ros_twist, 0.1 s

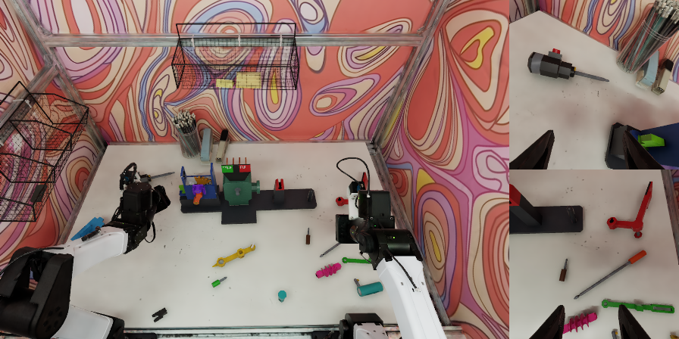R 257 -309 184, 62 -1 -79, -1 -100 0, 50. L 409 268 117, 86 13 -50, 32 -90 31, 66. Camera -129 -56 880, 64 0 -77, -1 -100 0

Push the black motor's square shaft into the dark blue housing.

right_twist: {linear: {x: 0.000, y: 0.000, z: 0.000}, angular: {x: 0.00, y: 0.00, z: 0.00}}
right_gripper: {position: 0.050}
left_twist: {linear: {x: 0.122, y: 0.114, z: -0.013}, angular: {x: -0.89, y: 0.31, z: 0.96}}
left_gripper: {position: 0.067}
